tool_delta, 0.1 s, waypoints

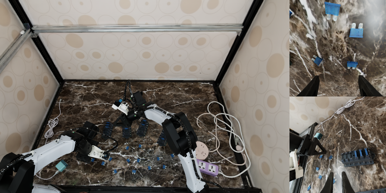R -163 815 454, -87 46 -20, 9 54 84, 15. L -290 890 317, 0 99 11, -30 11 -95, 64. Camera 929, -1 79 62, 100 1 0

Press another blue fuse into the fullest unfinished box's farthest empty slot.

R511481496504501501501 L504515509495503499501
